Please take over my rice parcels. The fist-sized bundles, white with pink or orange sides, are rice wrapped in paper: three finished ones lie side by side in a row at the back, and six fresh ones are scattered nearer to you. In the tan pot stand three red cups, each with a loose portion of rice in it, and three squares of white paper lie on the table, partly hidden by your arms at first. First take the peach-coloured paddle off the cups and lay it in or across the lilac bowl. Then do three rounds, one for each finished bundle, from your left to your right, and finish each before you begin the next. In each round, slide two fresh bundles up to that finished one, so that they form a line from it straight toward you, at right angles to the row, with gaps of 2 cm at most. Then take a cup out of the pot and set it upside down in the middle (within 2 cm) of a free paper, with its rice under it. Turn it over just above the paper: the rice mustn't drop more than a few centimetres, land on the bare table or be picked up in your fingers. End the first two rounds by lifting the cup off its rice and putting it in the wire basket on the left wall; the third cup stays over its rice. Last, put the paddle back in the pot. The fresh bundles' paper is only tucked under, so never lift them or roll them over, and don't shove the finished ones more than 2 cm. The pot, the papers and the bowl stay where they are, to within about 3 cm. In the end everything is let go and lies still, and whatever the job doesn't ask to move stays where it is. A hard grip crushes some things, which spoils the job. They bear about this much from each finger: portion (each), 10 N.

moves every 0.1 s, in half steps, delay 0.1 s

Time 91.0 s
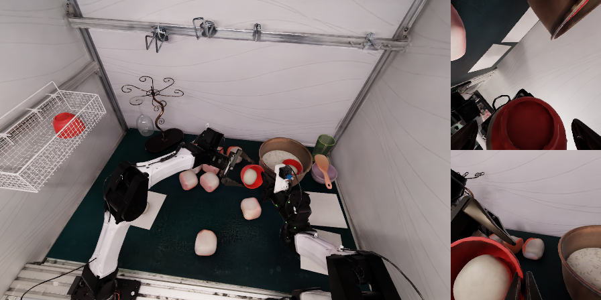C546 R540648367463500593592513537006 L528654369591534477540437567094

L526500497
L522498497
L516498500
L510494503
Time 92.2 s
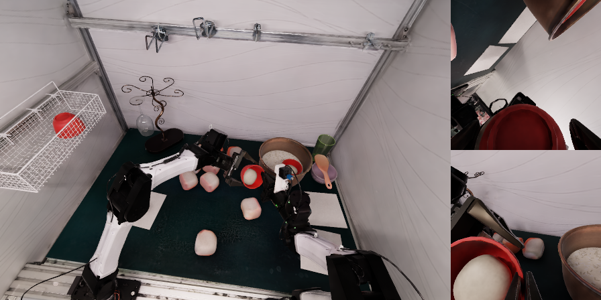C546 R540648367463501593592513537006 L531654368592534478540436566087

L500500498500500500490
L500500498500500500490
R498504498 L500500498500500500490
R500504498 L500500498500500500495
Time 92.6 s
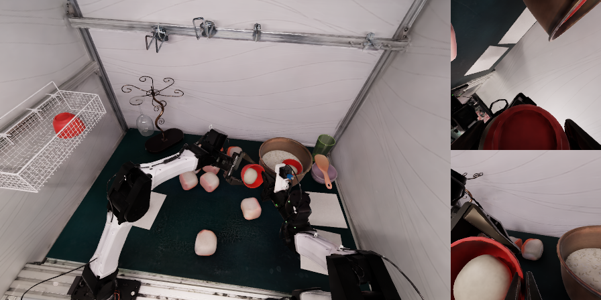C546 R540648367463500593592513536006 L531654368592534478540436566080

L500500498500500500495
L500500498500500500495
R498504498 L500500498500500500505
R498502498
R498502498
R498502498
R498502498
hold
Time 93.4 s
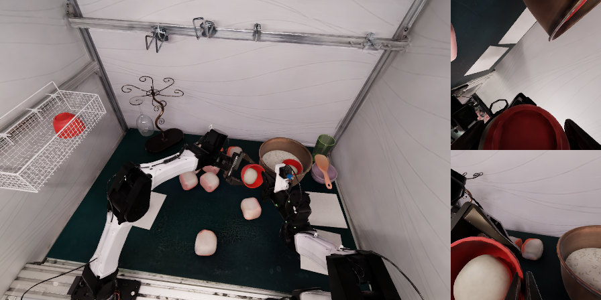C546 R540648367463500593592513536006 L531654368592534478539436566080

hold
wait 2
R498500498500500500514
R498500498500500500510
R500500498500500500508
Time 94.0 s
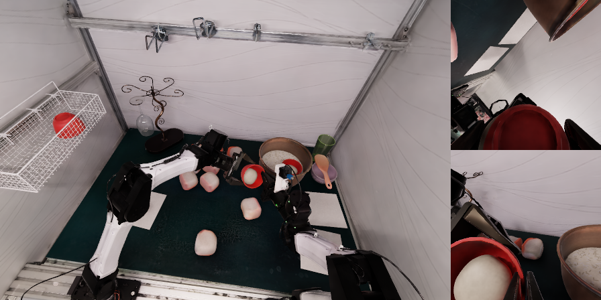C546 R540648367462501593592513537017 L531655368591534478540437566080

R504500500 L498492500
R506502501 L496492502
R506502501 L496492502
R511502489 L496492502
R513502476 L496492502
R522500451 L498492502
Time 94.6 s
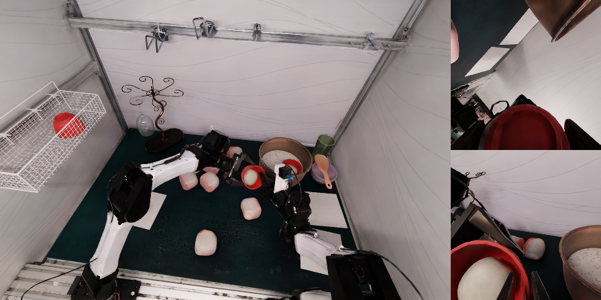C546 R540648366462500593592513537016 L532655368591534478540437566080

R530498432498502500500 L498494502
R533490442490506499500 L500494502
R529488460480508498500 L500494502
R526488485469512496500 L511498495504500498500
